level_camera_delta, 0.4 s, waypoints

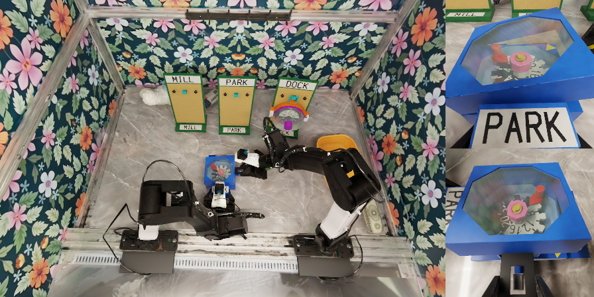R 77 926 449, -73 68 3, 6 2 100, 31. L -12 956 370, 5 37 93, 100 2 -6, 66. Camera 990, 0 86 51, 100 0 0

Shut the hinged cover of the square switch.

R506530494501499498497 L500500501500500499459
